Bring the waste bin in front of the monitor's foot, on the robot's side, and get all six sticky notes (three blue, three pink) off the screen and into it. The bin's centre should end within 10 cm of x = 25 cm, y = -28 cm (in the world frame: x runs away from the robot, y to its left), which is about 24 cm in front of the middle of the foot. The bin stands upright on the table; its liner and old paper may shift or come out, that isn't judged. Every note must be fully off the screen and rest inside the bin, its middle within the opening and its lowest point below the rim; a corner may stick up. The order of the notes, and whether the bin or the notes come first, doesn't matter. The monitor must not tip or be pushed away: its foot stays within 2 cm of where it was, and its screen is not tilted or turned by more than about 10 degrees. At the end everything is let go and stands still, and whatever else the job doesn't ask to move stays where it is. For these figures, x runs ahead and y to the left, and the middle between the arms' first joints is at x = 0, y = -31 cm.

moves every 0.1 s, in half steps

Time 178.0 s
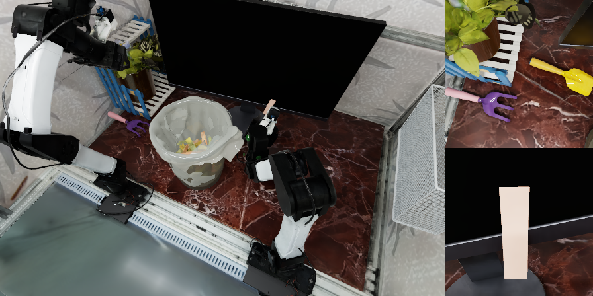C556 R539665390529514595592524468048 L421612398515580558597500474070

R507512541
R498510537
R496510533
R495510527
R495508522
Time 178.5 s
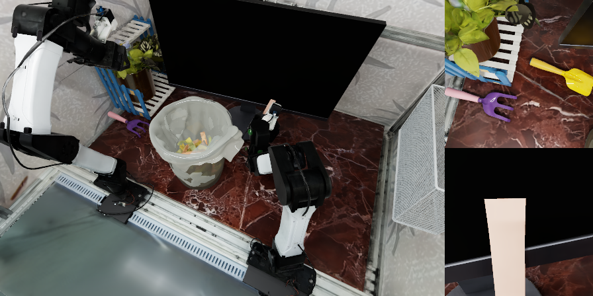C556 R542666396530514594591525467048 L421612398515580558597500474070

R495506522
R495506522
R494508521
R493508517
R494510514496496500462
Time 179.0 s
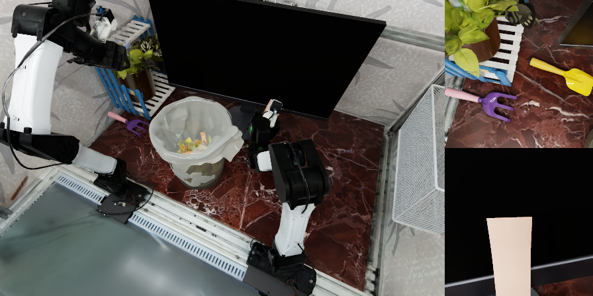C556 R542665399530513595591526468039 L421612398515580558597500474070

R495510512496496500462
R494512510496496500480
R497514508496498500494
R497514508496498500494
R497514508496498500494
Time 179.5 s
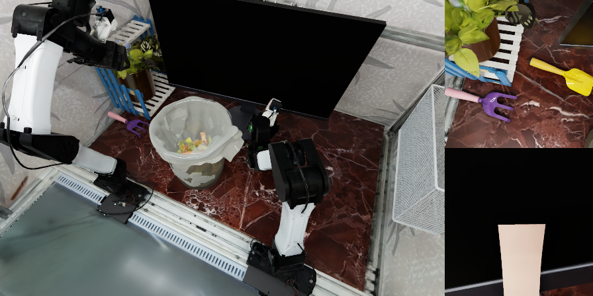C556 R542665400528512595592526469017 L421612398515580558597500474070

R498514505
R498512505
R498512505
R498512505
R498512505
R498512505
R500512504
R498512505
R500512504
R500512504
R493504486
R487496469
R487466451494496496490
R492432435496494491490
R487378442499490485490
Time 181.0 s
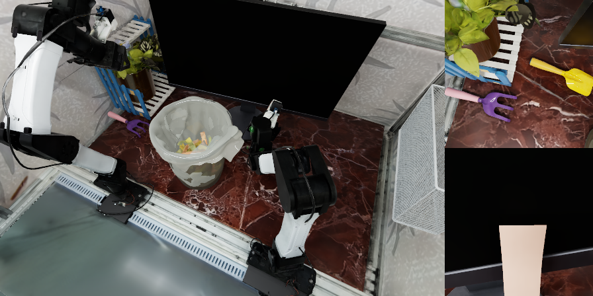C556 R542660395528515595592523469017 L421612398515580558597500474070

R481350452498486479490
R462360463484478472490
R448372472473474467490
R430404470459470467490
R419440462450468467490
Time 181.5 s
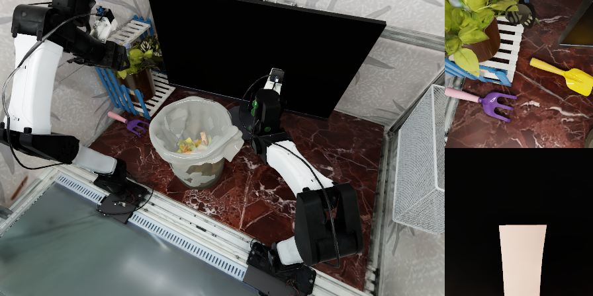C556 R535626390519514597597509479017 L421612398515580558597500474070

R414482451442468468490
R415506444441468471490
R440520449453476476490
R440520447456476479490
R435520445456474479490
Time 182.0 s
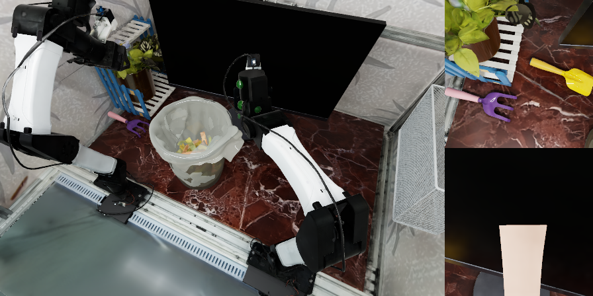C556 R522622385508535593600493494017 L421612398515580558597500474070

R442512455466476485490
R437516453466474485490
R434528448461472484490
R446526458467476487490
R437528453467472487490
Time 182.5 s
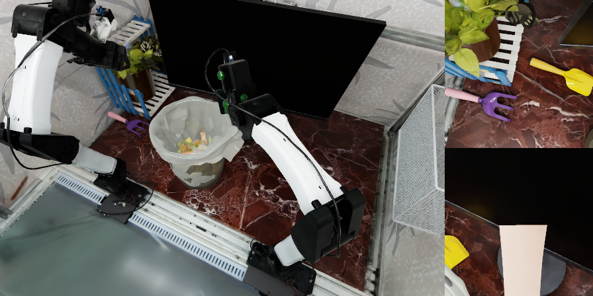C556 R508622378496554584598485514017 L421612398515580558597500474070

R436534447463470485490
R448526457471474487490
R439532452470470488490
R441540449465468488490
R453530458473474491490
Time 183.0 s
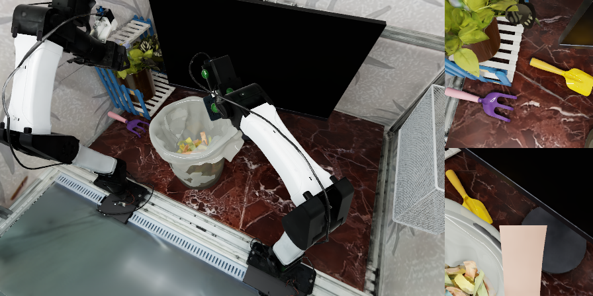C556 R497626373488568572593482532017 L421612398515580558597500474070

R445540456469472491490
R443552452465470488490
R452540461471474492490
R451554459469472491490
R454560456465472488490
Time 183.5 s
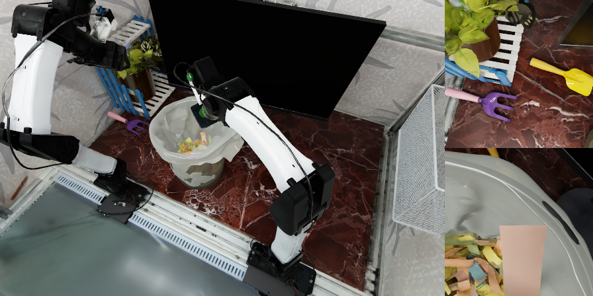C556 R488634369483580558587484547017 L421612398515580558597500474070

R457546463471476492490
R457560459466478490490
R465570455463478489490
R469562460466482490490
R480572454463486489490
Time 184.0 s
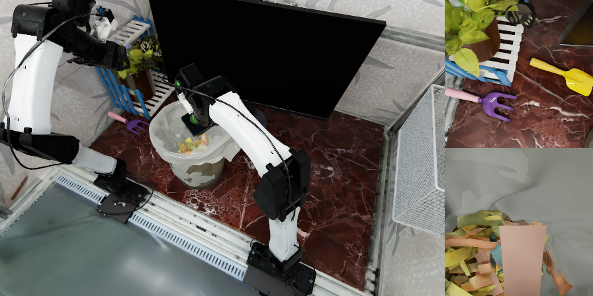C556 R481645366483590540580489559017 L421612398515580558597500474070

R490578452463488489490
R494578452465490488490
R499586452465494488490
R505594451465498488490
R508592452467500487490
